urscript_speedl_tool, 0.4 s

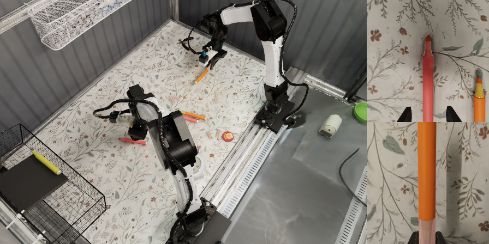R 129 940 928, -19 94 -28, -81 1 58, 14. L -186 935 547, -33 94 5, 19 2 98, 35. Camera 998, 0 84 55, 100 0 0

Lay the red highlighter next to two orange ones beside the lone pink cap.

speedl(in_tool([-0.015, 0.022, 0.044, 0.00, 0.00, 0.00]), a=5) # right
rq_move(255) # right
speedl(in_tool([0.021, -0.002, 0.076, 0.00, -0.02, -0.01]), a=5) # left
rq_move(157) # left
